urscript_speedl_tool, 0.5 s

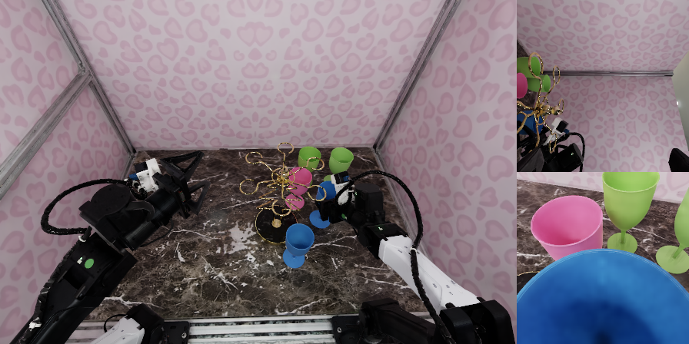R 232 686 452, -31 55 78, 94 5 34, 79. L -121 419 347, 59 1 81, 1 -100 1, 93. Camera 858, 0 77 64, 100 0 0

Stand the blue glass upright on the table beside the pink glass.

speedl(in_tool([-0.006, -0.002, 0.051, -0.02, 0.01, -0.03]), a=5) # right
rq_move(78) # right
speedl(in_tool([0.000, 0.001, 0.000, -0.01, 0.00, 0.00]), a=5) # left
rq_move(1) # left
